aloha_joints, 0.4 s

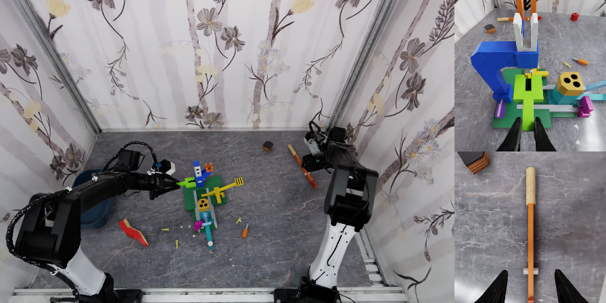R joints -17 121 90 -33 -17 -31, 493 -405 70, 47 16 -87, 31 -95 -1, 48. L joints -7 97 56 -14 55 50, 352 123 134, 20 -85 -49, -97 -23 -1, 11. Camera -128 -65 903, 64 0 -77, 0 -100 0
[-0.125, 1.690, 0.974, -0.253, 0.957, 0.874, 0.12, -0.296, 2.114, 1.576, -0.583, -0.301, -0.546, 0.53]

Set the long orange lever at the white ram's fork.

[-0.137, 1.694, 0.975, -0.237, 0.945, 0.856, 0.00, -0.296, 2.114, 1.576, -0.582, -0.301, -0.546, 0.54]
